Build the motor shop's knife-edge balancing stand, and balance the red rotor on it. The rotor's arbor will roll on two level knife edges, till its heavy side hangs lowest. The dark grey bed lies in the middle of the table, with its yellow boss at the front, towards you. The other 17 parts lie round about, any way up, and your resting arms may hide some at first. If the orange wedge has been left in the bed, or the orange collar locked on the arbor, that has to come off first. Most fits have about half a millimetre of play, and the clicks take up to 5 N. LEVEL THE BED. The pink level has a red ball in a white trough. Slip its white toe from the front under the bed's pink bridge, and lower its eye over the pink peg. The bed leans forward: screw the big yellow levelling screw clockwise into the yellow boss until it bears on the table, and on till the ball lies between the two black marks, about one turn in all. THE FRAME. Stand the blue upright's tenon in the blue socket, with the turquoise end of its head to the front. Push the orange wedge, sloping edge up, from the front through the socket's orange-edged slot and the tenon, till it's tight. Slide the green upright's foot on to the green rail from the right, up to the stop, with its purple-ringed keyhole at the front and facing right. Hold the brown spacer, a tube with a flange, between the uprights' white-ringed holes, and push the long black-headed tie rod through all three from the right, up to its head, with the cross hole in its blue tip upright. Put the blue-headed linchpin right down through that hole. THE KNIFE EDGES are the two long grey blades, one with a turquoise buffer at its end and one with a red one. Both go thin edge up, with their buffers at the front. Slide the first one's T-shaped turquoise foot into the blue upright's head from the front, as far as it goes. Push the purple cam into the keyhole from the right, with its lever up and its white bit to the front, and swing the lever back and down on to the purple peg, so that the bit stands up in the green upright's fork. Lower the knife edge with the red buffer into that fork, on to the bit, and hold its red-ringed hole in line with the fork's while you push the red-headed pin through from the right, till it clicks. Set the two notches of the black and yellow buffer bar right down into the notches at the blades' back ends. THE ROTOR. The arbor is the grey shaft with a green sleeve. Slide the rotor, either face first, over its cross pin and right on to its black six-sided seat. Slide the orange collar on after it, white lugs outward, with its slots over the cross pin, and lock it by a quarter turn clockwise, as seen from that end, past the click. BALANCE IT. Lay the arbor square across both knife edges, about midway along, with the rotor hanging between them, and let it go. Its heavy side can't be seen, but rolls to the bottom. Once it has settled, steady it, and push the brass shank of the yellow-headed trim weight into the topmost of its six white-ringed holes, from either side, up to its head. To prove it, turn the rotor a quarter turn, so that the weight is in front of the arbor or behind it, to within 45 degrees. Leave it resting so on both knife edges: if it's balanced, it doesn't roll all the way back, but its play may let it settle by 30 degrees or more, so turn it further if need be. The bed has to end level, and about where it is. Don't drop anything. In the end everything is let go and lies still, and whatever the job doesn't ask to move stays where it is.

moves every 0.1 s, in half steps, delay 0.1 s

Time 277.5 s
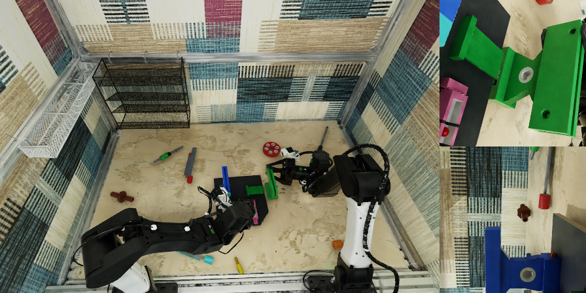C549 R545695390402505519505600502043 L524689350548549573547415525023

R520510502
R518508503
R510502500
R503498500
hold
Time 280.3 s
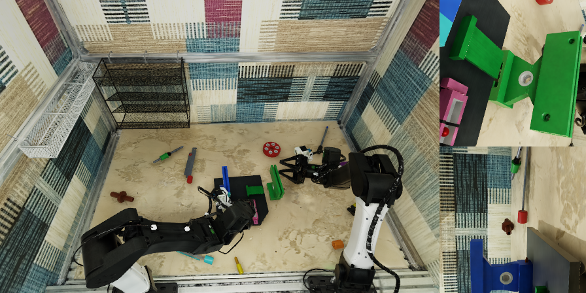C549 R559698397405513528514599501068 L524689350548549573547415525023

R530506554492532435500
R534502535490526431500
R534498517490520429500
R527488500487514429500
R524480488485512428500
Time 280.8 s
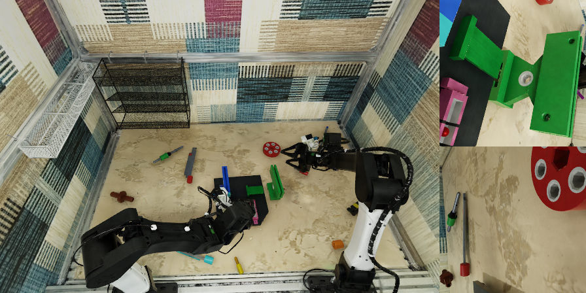C549 R566699408423546543548587493068 L524689350548549573547415525023

R500468473484504429500
R480460459484500429500
R465450443486494431500
R460444432489492430500
R471440425492492433500
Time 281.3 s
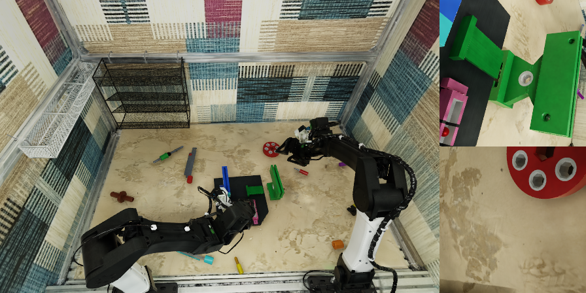C549 R561694405447576538579561489068 L524689350548549573547415525023

R479436423496492433500
R492450413497490436500
R500464404496490438500
R509482398493488441500
R516492398493488445500
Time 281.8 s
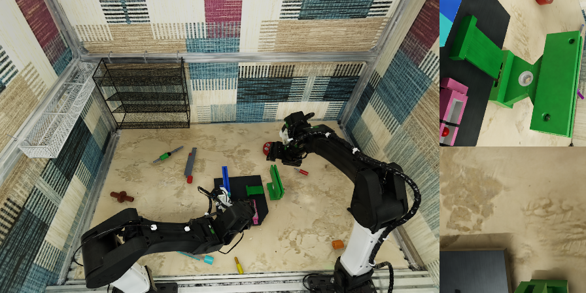C549 R552687392474591531596529497068 L524689350548549573547415525023

R521498409494490454500
R522500418494490461500
R523494438497492470500
R521490451499494477500
R520486462500496483500
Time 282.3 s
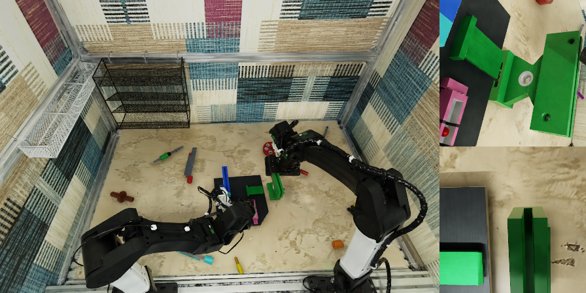C549 R551688379491596525600508505068 L524689350548549573547415525023

R517486470502498487500
R515484476503500490500
R514484478501500491500
R512484479502500494500
R512484479502500494500
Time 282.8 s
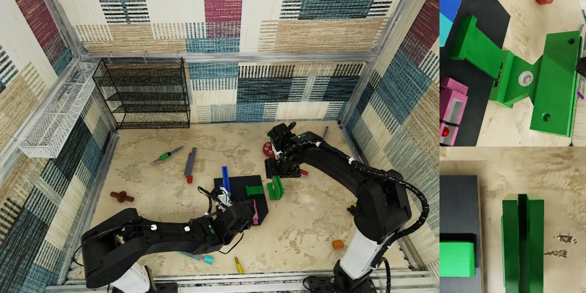C549 R552688377495597525600503506068 L524689350548549573547415525023

R510486483
R508492489
R505500494
R502504497
hold
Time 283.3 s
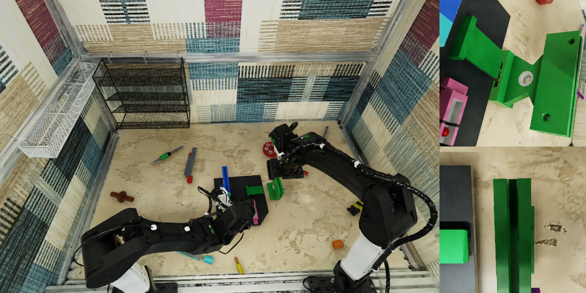C549 R553686375497597526600501507068 L524689350548549573547415525023

hold
hold
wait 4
R496512505500500500481
R496524509498498499481
R496536512498498499490
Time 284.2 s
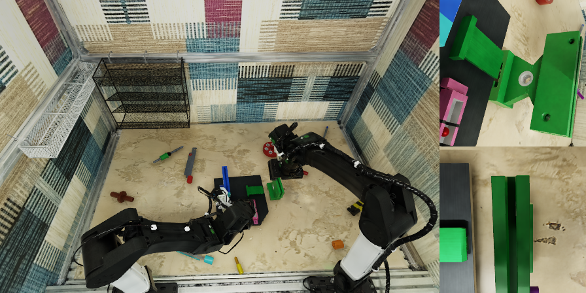C549 R553686375498597526600501507055 L524689350548549573547415525023

R495544514
R495542514500498497500
R497538515
R496532516
R496530516
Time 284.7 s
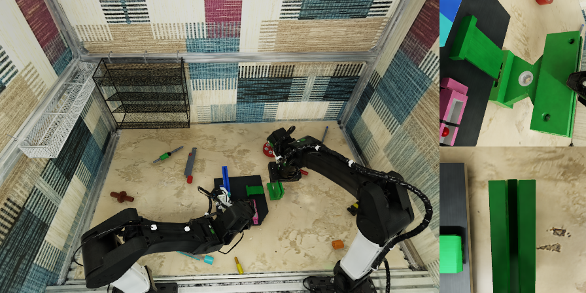C549 R553691375498597525600500507050 L524689350548549573547415525023

R498530516
R499530514
R501532513
R501528513
R502524511
